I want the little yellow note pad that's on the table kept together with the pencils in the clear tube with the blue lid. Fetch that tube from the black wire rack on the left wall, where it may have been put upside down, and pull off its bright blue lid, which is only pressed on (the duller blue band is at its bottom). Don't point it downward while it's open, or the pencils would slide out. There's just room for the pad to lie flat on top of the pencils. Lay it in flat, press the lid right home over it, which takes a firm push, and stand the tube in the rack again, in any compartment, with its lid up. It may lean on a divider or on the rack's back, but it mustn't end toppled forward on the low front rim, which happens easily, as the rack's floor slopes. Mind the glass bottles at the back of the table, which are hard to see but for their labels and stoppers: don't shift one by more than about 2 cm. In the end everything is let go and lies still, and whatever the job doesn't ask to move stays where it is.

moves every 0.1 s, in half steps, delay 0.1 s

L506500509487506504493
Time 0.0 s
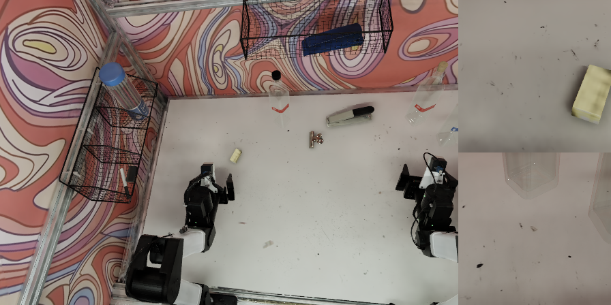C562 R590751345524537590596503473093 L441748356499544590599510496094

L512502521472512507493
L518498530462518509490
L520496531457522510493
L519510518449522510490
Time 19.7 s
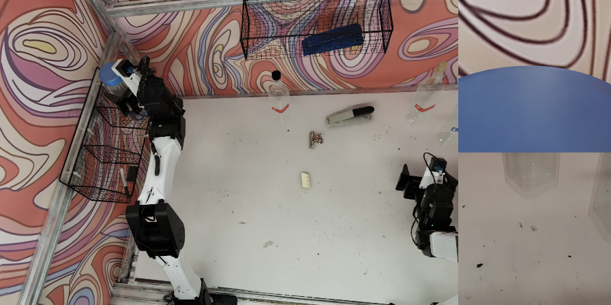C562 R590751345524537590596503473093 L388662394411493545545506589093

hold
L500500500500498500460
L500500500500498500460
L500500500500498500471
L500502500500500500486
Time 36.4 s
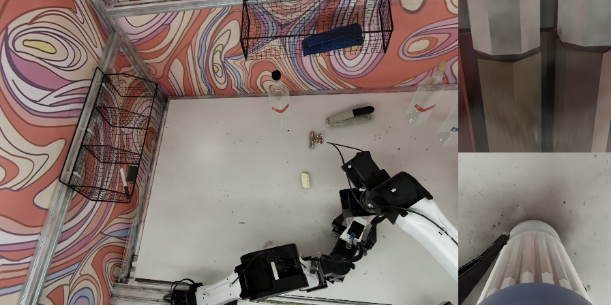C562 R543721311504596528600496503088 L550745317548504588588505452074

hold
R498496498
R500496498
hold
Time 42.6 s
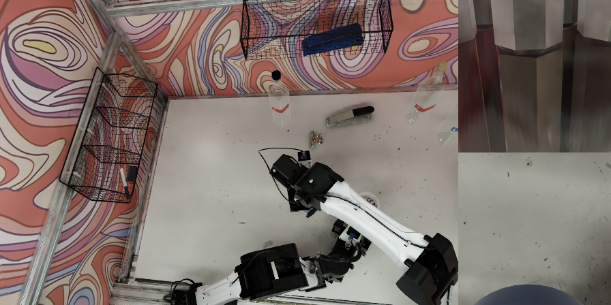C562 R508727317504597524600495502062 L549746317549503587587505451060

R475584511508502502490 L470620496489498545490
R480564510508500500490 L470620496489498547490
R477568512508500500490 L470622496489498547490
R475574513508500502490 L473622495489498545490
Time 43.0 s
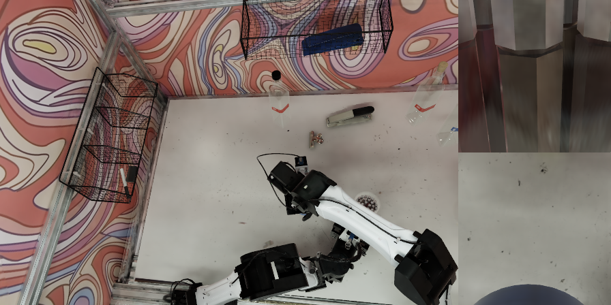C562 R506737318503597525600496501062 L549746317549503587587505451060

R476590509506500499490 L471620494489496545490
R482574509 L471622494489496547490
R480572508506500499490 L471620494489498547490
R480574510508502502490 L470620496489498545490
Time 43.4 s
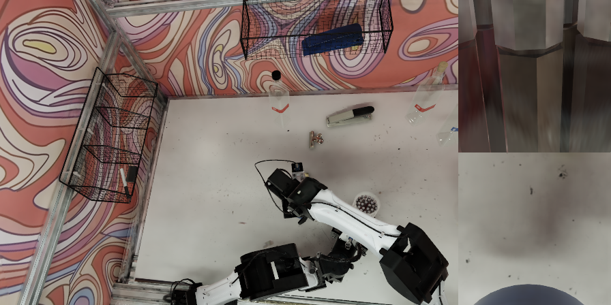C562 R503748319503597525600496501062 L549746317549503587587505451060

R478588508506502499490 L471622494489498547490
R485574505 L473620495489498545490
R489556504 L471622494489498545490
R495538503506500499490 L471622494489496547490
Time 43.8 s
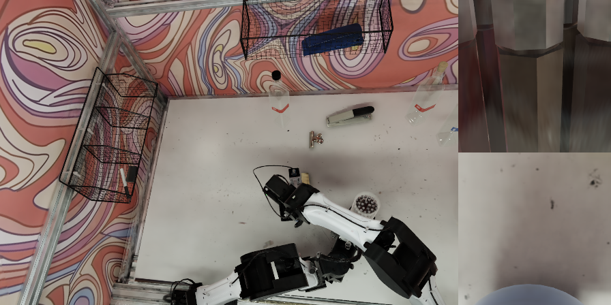C562 R500759319503597525600496500062 L549746317549503587587505451060

R497536504506500499490 L471620494489496547490
R502544500505500497490 L471622494489498547490
R504538499 L470620496489498545490
R505528497 L473620495489498545490
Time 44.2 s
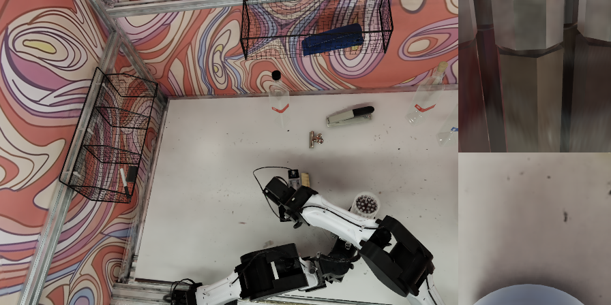C562 R499763320502596526600498500062 L549746317549503587587505451060

R504518499 L471620494489498545490
R505514497 L471620494489496545490
R507516495503500495520 L471620494489496545490
R507516495503500495520 L471620494489498547490
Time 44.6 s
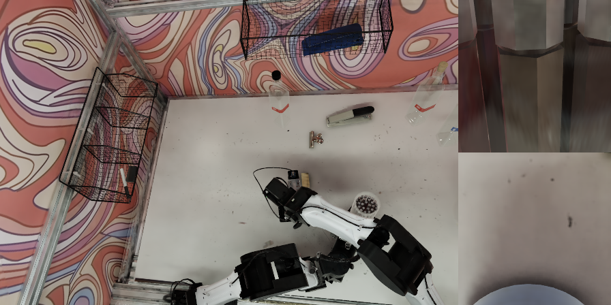C562 R499764321502596527600498500064 L549746317549503587587505451060

R505512495503498496515 L470620496489498545490
R502508498 L470622496489498545490
L471622494489498547490
L471622494489496547490
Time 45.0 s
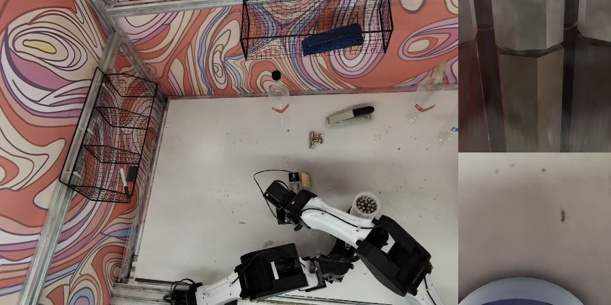C562 R500766320503596528600497500081 L549746317549503587587505451060

R500480500 L471622494489496547490
R500460498 L471620494489498545490
R500440498 L471620494489498545490
R498422500 L471622494489498547490
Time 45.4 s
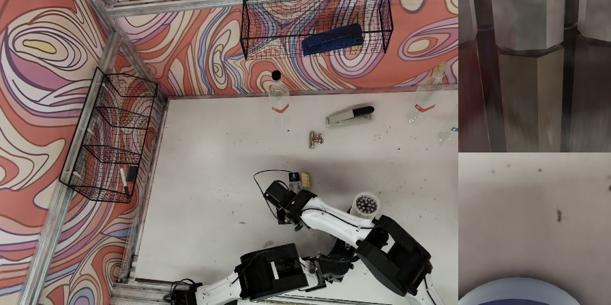C562 R500766320504596527600496500081 L549746317549503587587505451060

R509418528502502502482 L471620494489498545490
R523422549502502502482 L471622494489496547490
R532428565504502503490 L471620494489498545490
R536446554 L471622494489498545490
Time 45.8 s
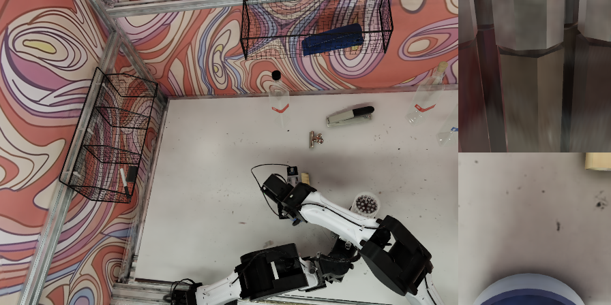C562 R500759323504596528600496499064 L549746317549503587587505451060

R533460541498500500480 L470622496489498547490
R526468532496498499480 L471620494489498545490
R518470532498498502489 L471620494489498545490
R517478528 L471620494489496545490
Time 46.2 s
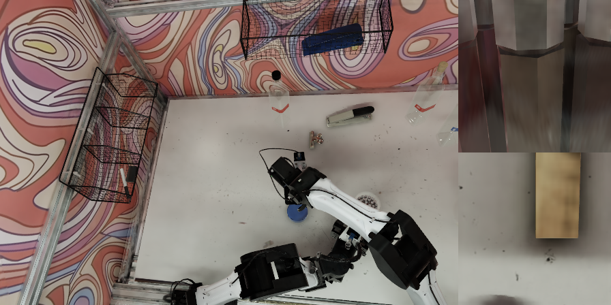C562 R505753331505595530600496497044 L549746317549503587587505451060

R520488522 L471620494489496545490
R515490519494498501500 L471620494489496545490
R511488516496498501500 L470622496489498547490
R509486516 L470620496489498547490
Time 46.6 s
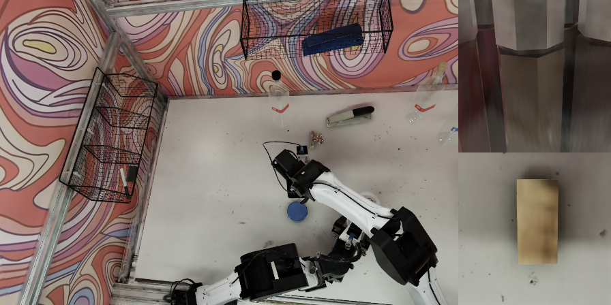C562 R507752335506595530600495496044 L549746317549503587587505451060

R509486516 L471622494489498545490
R509486516495498503500 L471620494489498545490
R508488512495498503500 L471620494489496545490
R505490507495498503500 L471622494489496547490
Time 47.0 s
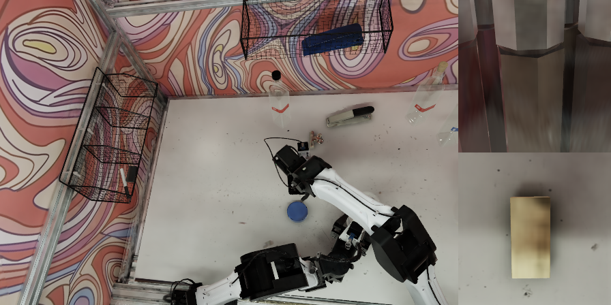C562 R508751337506595530600495496044 L549746317549503587587505451060

R502492502495496503500 L471622494489498547490
R500492502495496503500 L470622496489498547490
R500492502495498503500 L470622496489498547490
R500492502495498503500 L473622495489498545490
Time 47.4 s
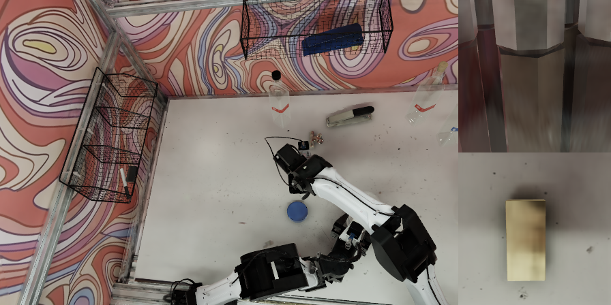C562 R508751338506595530600495496044 L549746317549503587587505451060

R502494502 L471620494489496545490
R504498501 L471620494489496547490
L471620494489498545490
L471622494489498547490
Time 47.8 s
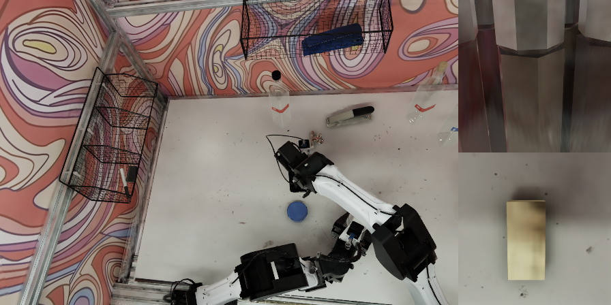C562 R509750338505596528600496496044 L549746317549503587587505451060

L471620494489498547490
L471620494489498545490
L471620494489496545490
R496520518 L471622494489496547490
R493538535 L471620494489498545490
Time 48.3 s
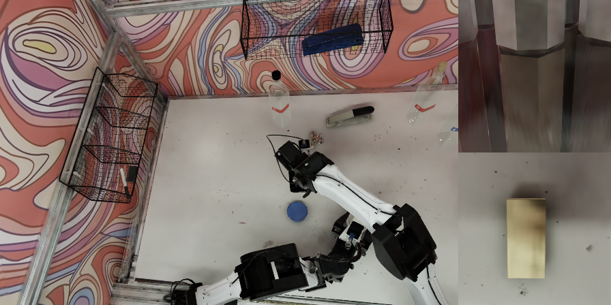C562 R509750338505596527600496497044 L549746317549503587587505451060

R495538534 L470622496489496547490
R497542536 L470620496489498545490
R495532534 L471620494489498545490
R489526536505500505500 L471622494489498547490
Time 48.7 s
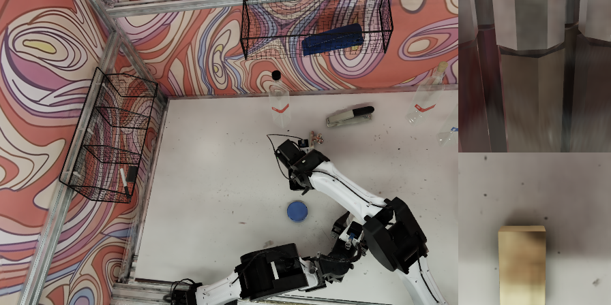C562 R509757342506596526600494497044 L549746317549503587587505451060

R491518527505500505500 L471622494489498547490
R495518517 L471620494489496547490
R495518513 L471620494489496545490
R496522511 L471620494489498545490
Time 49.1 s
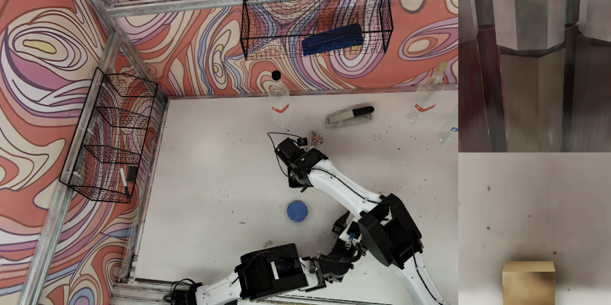C562 R508760345505596527600496497044 L549746317549503587587505451060

R498524508 L470620496489498545490
R502528502 L470622496489498547490
R504530501 L471620494489498545490
R504532499 L471620494489496545490
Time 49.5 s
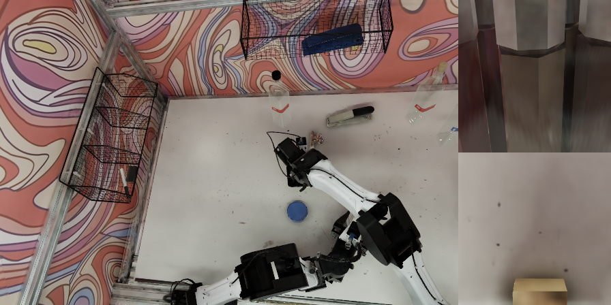C562 R507762347504596528600497497044 L549746317549503587587505451060

R504534499 L471622494489496547490
R504528499 L471622494489498547490
R504522499 L470622496489498547490
R504516499 L471622494489498547490
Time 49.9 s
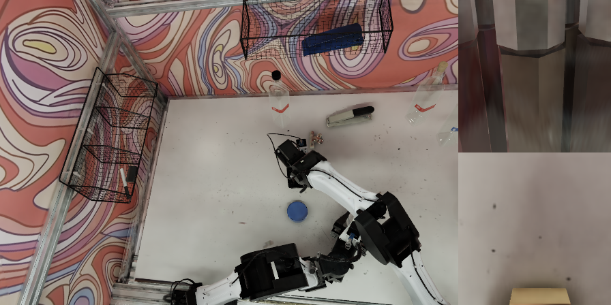C562 R507764347504596528600497497044 L549746317549503587587505451060

R504514499 L471622494489498547490
R505514497 L471620494489496545490
R505514497 L471622494489496547490
R505512497 L471622494489498547490
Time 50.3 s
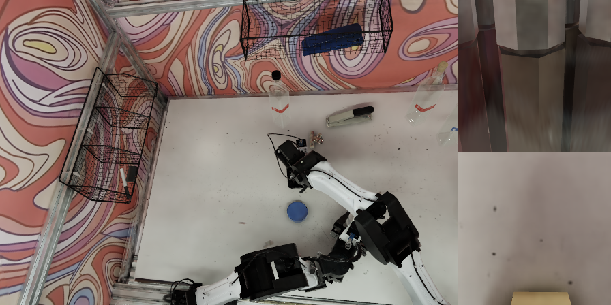C562 R507765347504596528600497497044 L549746317549503587587505451060

R502506500 L470620496489498547490
L470620496489496545490
L471622494489498545490
L471620494489498545490
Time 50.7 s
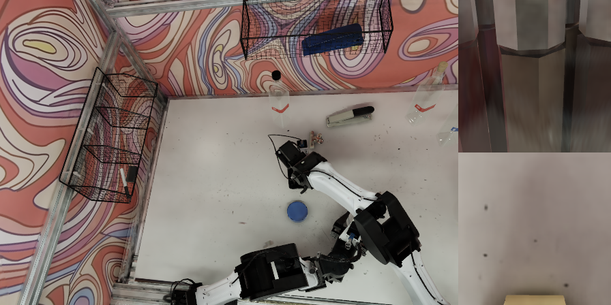C562 R507766346504596528600497497044 L549746317549503587587505451060

L471620494489498547490
R500502498500500500470 L471620494489498547490
R500500498500500500470 L471622494489496547490
R500500498500500500484 L471622494489496547490
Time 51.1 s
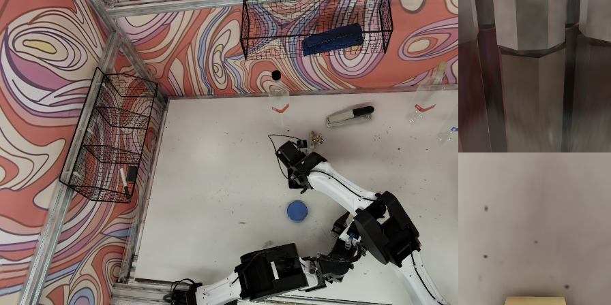C562 R507766347504596528600497497026 L549746317549503587587505451060

R500498498500500500493 L471620494489498545490
R500498498500500500492 L470620496489496545490
R500498498500500500492 L470622496489498547490
L471622494489498547490
L471622494489498547490
R500478500 L471622494489498545490
R500460498 L471622494489496547490
R508416491 L471620494489496547490
R513372486500498500490 L471620494489498545490
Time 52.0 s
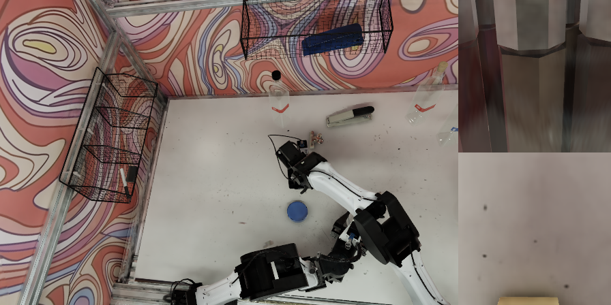C562 R508766346505596527600496497022 L549746317549503587587505451060

R515332487 L470620496489496545490
R509348494507496505490 L470622496489498547490
R515342489507496505490 L471622494489498547490
R525350478 L471622494489498547490
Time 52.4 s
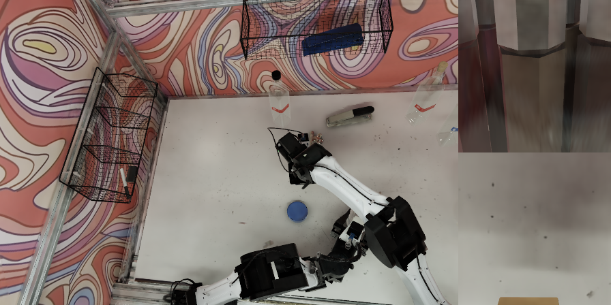C562 R509751344505596527600496498022 L549746317549503587587505451060

R528340473 L471622494489498547490
R534332464502496500490 L471620494489496547490
R529366467 L471622494489496547490
R537374456 L471622494489498547490
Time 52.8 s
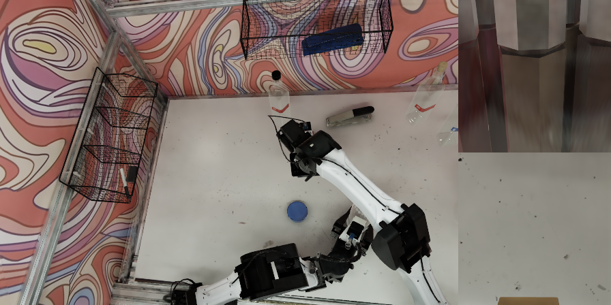C562 R511733343504596528600496499022 L549746317549503587587505451060

R545386446 L470622496489498547490
R553380437502498500490 L470620496489498547490
R562390425 L471622494489498545490
R563398421504496503490 L471622494489496547490
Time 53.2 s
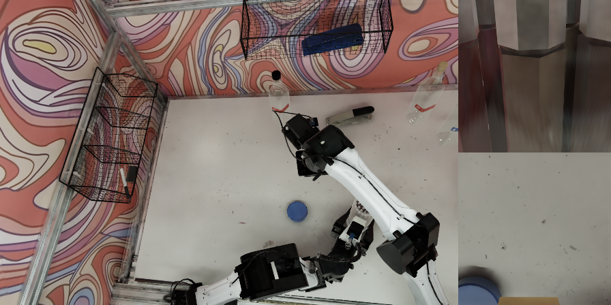C562 R516720337505596526600495500022 L549746317549503587587505451060

R554420431 L471620494489496545490
R550442434 L471620494489496547490
R552460431 L470622496489496547490
R553464427 L470620496489496545490
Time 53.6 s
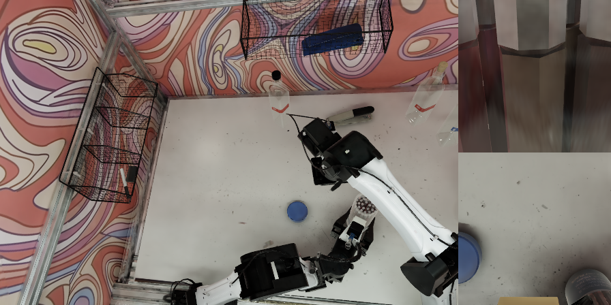C562 R525711326505597525600495501022 L549746317549503587587505451060

R550456432509498506490 L470620496489496545490
R550456434513496509490 L470622496489498547490
R547462436511496508490 L470622496489498547490
R535466458509498508490 L471620494489498545490
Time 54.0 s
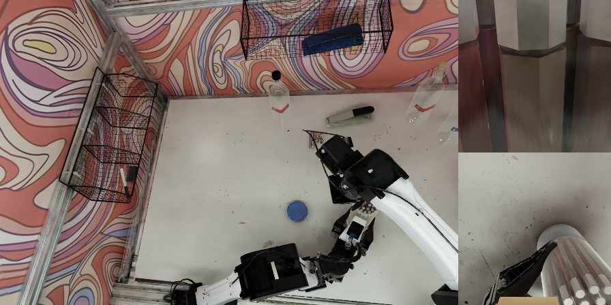C562 R534709313506597524600494503022 L549746317549503587587505451060

R527470467509498508490 L471622494489498547490
R522476470507498505490 L471622494489496547490
R525480466505498503490 L471622494489496547490
R522472470507498505490 L471620494489498547490
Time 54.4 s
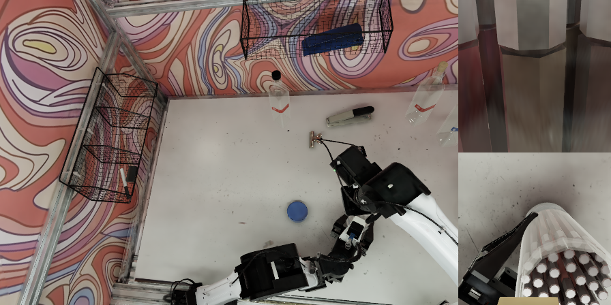C562 R538708308505597525600495503022 L549746317549503587587505451060

R520474473507498505490 L470620496489496545490
R517476477507500505490 L471622494489498547490
R516478479505500503490 L473620495489498545490
R514478480505500503490 L471620494489498545490
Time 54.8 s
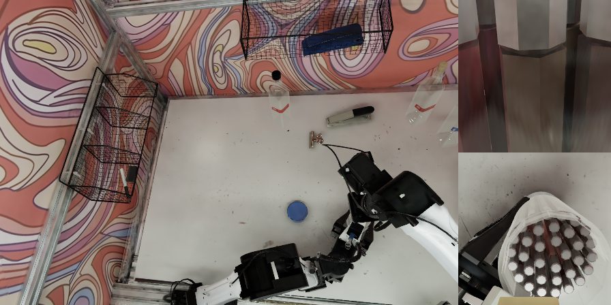C562 R541707304504597526600495504022 L549746317549503587587505451060

R516480481505500503490 L471620494489498545490
R516480479 L471620494489496547490
R514480482505500503490 L471620494489496545490
R511480488505500503490 L471620494489498545490
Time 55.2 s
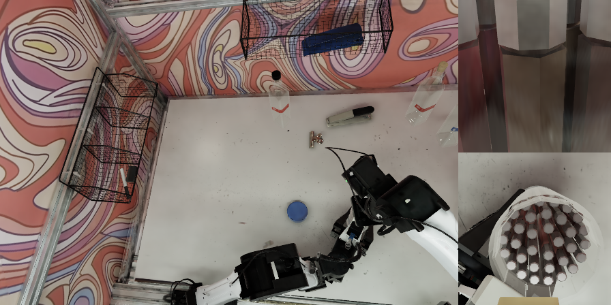C562 R542707302503597526600495504022 L549746317549503587587505451060

R508482491 L470620496489496547490
R508482491 L470620496489496547490
R507480493 L471620494489498545490
R507482493 L470622496489496547490
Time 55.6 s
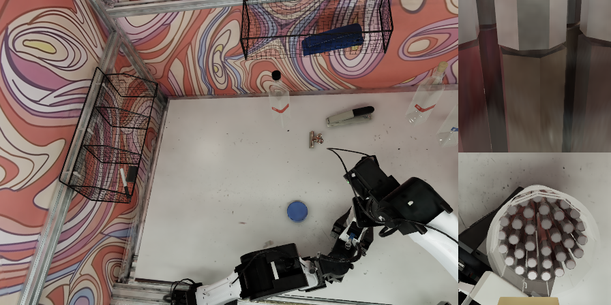C562 R542707301503596527600496504022 L549746317549503587587505451060

R505488495 L470622496489496547490
R502492498 L471620494489498547490
R500494502 L470620496489498545490
R499496504 L471620494489498545490
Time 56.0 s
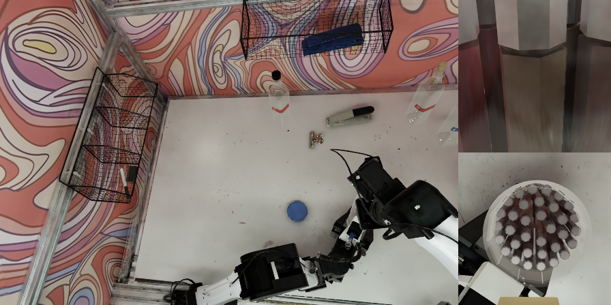C562 R543705300502596528600497504022 L549746317549503587587505451060

R499496504 L471622494489496547490
R497496504 L471620494489496547490
L471620494489496547490
L470620496489496547490
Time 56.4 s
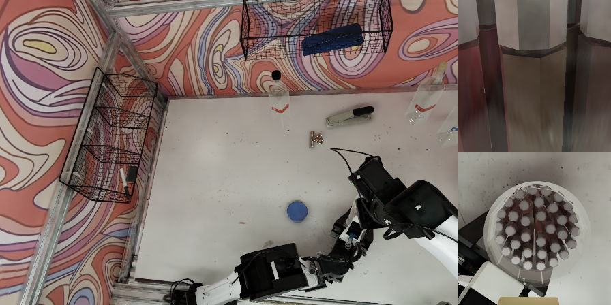C562 R543704300502596528600497504022 L549746317549503587587505451060

L470622496489496547490
L470622496489496547490
L470620496489496547490
L470620496489496547490
L470620496489496547490
L470620496489496547490
L470620496489496547490
L470620496489496547490
L470622496489496547490
L470620496489496547490
L470620496489496545490
L470622496489496547490
L470622496489496547490
L470620496489498547490
R501508515498496512490 L470620496489498547490
R500516529495490524490 L471622494489498547490
R496522542493486535490 L471622494489498547490
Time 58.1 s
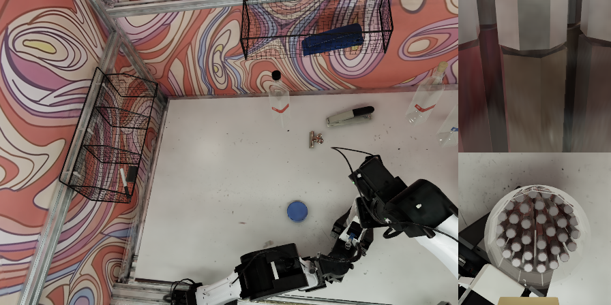C562 R544705301501596528600499503022 L549746317549503587587505451060

R484526540492480539490 L471622494489496547490
R472518527495478534490 L471622494489496547490
R467520520498476530490 L471620494489498547490
R470520517499480526490 L470620496489498547490
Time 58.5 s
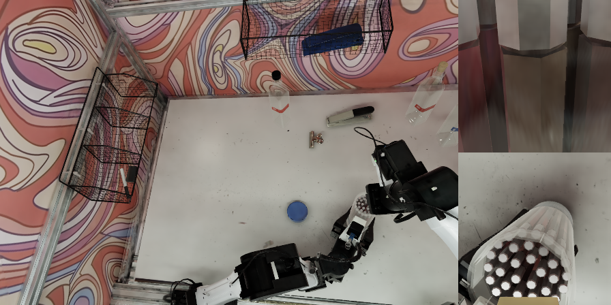C562 R546707307487596525599512505022 L549746317549503587587505451060

R475522515497482524490 L470622496489498547490
R481516513498486518490 L471622494489496547490
R482516507499488514490 L471620494489496547490
R484520501500490510490 L471622494489498547490
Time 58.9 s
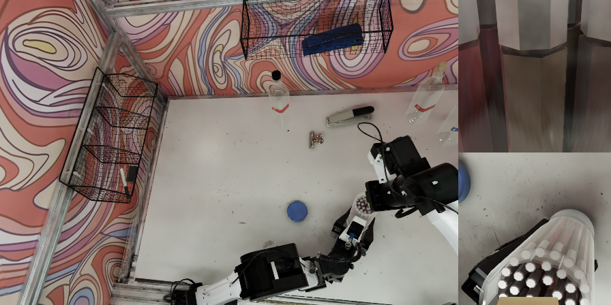C562 R545709310478595523598520510022 L549746317549503587587505451060

R486522499500492508490 L470620496489496547490
R488522500500494508490 L471622494489498547490
R487514502502494509490 L473620495489498547490
R489506502502494509490 L471622494489498547490
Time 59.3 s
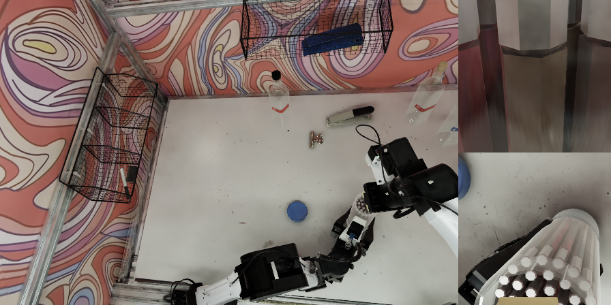C562 R545712309478595521597521511022 L549746317549503587587505451060

R490502500504496509490 L471622494489498547490
R490500498502496509490 L471620494489496547490
R490500498503496507490 L471620494489496547490
R490496498503496507490 L471620494489498547490
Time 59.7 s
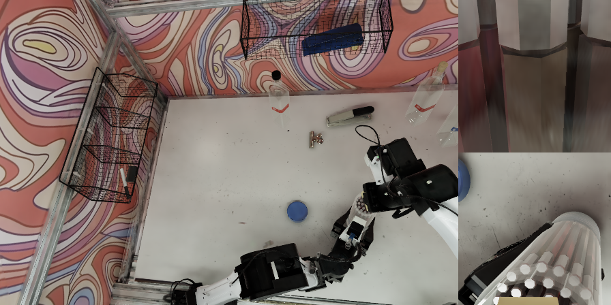C562 R544714310477595521597521511022 L549746317549503587587505451060

R493496496503496507490 L470622496489496547490
R495496497501496504490 L470620496489496547490
R496496497 L471620494489498547490
L470622496489498547490
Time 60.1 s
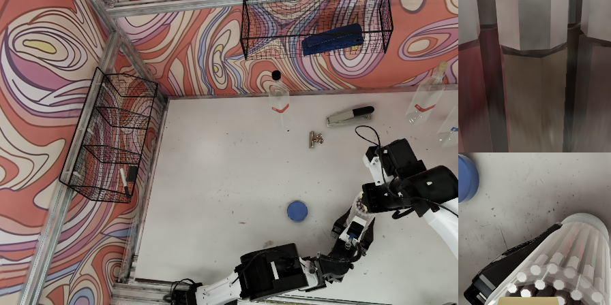C562 R543714310474594521596524513022 L549746317549503587587505451060

L471622494489498547490
L471622494489496547490
R502506500 L471620494489496547490
R502514500 L471620494489498547490
R502520500 L470620496489496547490
R502524500 L470622496489496547490
